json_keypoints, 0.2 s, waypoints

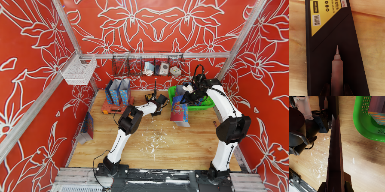R 390 -140 229, 13 52 -84, 21 -85 -49, 25. L 490 52 39, 63 12 -77, 19 -98 0, 17. Camera -151 72 881, 67 6 -74, 7 -100 -2
{"right": {"points": [373.8, -202.5, 330.5, 385.0, -120.9, 240.4, 394.3, -158.7, 218.4]}, "left": {"points": [414.6, 37.3, 130.8, 493.8, 33.7, 38.9, 487.0, 69.7, 38.9]}}

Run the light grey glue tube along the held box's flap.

{"right": {"points": [373.8, -202.5, 330.6, 385.5, -122.5, 239.6, 394.0, -157.3, 219.4]}, "left": {"points": [415.2, 37.6, 132.0, 497.3, 18.5, 40.0, 484.8, 85.2, 40.1]}}
